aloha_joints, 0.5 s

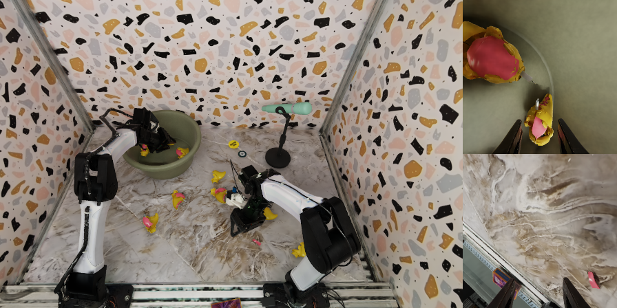R joints 27 90 58 -63 -27 -4, 179 -130 78, -27 37 -89, 43 -78 -46, 49. L joints -7 142 122 -37 27 -38, 585 160 69, 43 -51 -74, 24 -73 64, 36. Camera -161 -72 876, 65 -4 -76, -2 -100 3
[-0.121, 2.475, 2.123, -0.649, 0.475, -0.666, 0.39, 0.465, 1.576, 1.016, -1.105, -0.476, -0.072, 0.53]

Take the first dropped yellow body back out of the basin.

[-0.120, 2.547, 2.145, -0.574, 0.530, -0.717, 0.25, 0.465, 1.576, 1.016, -1.105, -0.476, -0.072, 0.54]
